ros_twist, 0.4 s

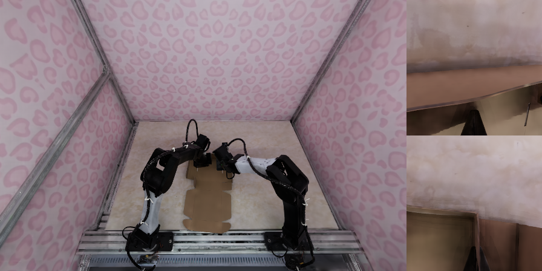R 390 -51 28, 56 1 -83, 4 -100 2, 2. L 388 44 16, 18 -37 -91, -5 -93 37, 0. Camera -113 73 892, 63 0 -77, 0 -100 0

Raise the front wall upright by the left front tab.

right_twist: {linear: {x: 0.002, y: -0.003, z: -0.001}, angular: {x: 0.00, y: -0.01, z: 0.00}}
right_gripper: {position: 0.000}
left_twist: {linear: {x: 0.000, y: -0.001, z: 0.000}, angular: {x: -0.01, y: 0.00, z: 0.00}}
left_gripper: {position: 0.000}
